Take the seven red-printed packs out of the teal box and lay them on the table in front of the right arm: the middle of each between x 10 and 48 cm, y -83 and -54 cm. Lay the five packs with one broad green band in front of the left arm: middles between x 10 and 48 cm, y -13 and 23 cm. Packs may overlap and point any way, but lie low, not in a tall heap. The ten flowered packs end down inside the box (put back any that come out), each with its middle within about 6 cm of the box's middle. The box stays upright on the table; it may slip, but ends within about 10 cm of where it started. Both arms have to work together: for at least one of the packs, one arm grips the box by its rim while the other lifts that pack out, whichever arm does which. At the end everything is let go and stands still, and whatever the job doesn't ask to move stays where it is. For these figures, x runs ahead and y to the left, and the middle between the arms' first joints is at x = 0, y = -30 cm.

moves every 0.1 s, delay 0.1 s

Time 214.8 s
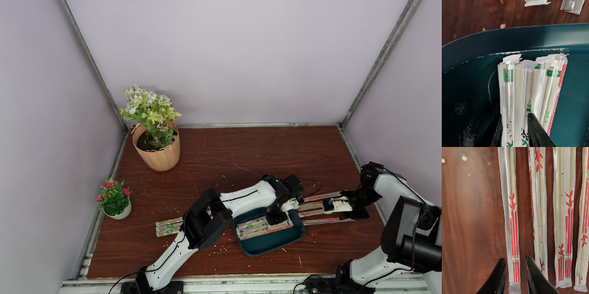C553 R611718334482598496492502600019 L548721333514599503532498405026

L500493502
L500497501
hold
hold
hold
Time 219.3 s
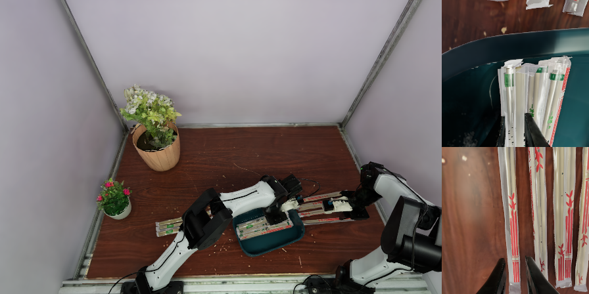C553 R611718334482598496492502600019 L548723334516599504531499405019

hold
L499500500499500500482
L499500500499500500482
L499501499499500500487
L500500498499500500487
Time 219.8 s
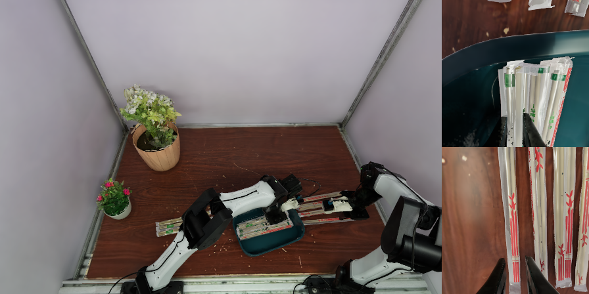C553 R611718334482598496492502600019 L548723335516599505531500405014

L500501498499500500487
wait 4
L500489499
L500478498
L500478499
L503480501
L506484498
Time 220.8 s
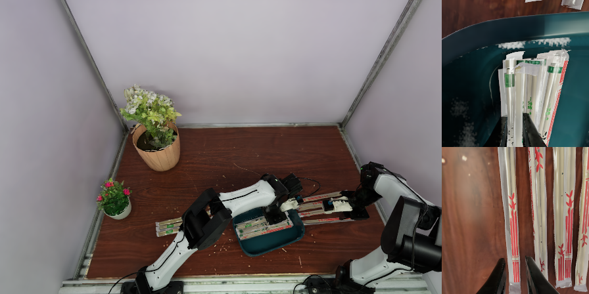C553 R611718334482598496492502600019 L547721334513599503531499405014

L508485494502500497490
L509485493502500497490
L508488494502500497490
L507491496502500497490
L505493500502499497490
